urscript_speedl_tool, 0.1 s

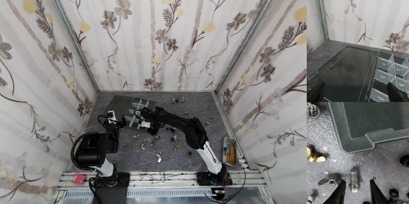R 18 854 417, -2 100 1, 41 0 91, 36. L -250 775 499, -11 16 98, 98 -12 13, 93. Camera 907, 1 77 63, 100 -2 0

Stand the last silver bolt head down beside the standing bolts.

speedl(in_tool([0.000, 0.000, 0.000, 0.01, -0.01, 0.05]), a=5) # right
rq_move(157) # right
speedl(in_tool([0.000, 0.000, 0.000, 0.00, 0.00, 0.00]), a=5) # left
rq_move(0) # left
